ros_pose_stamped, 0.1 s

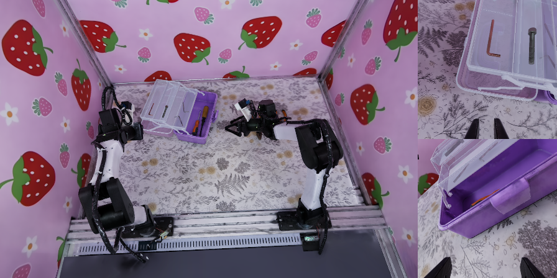R 402 -49 87, 27 88 -38, 74 -45 -51, 63. L 370 335 154, 68 -20 -71, -12 -98 16, 14. Camera -166 48 971, 50 0 -87, -4 -100 -3
right_pose: {position: {x: 0.4015, y: -0.0494, z: 0.0872}, orientation: {x: -0.781, y: -0.282, z: -0.335, w: 0.444}}
right_gripper: {position: 0.0633}
left_pose: {position: {x: 0.3700, y: 0.3345, z: 0.1544}, orientation: {x: 0.923, y: -0.027, z: 0.371, w: 0.098}}
left_gripper: {position: 0.0135}

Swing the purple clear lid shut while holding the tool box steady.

right_pose: {position: {x: 0.4026, y: -0.0462, z: 0.0898}, orientation: {x: -0.770, y: -0.295, z: -0.347, w: 0.446}}
right_gripper: {position: 0.0631}
left_pose: {position: {x: 0.3700, y: 0.3345, z: 0.1544}, orientation: {x: 0.923, y: -0.027, z: 0.372, w: 0.098}}
left_gripper: {position: 0.0133}
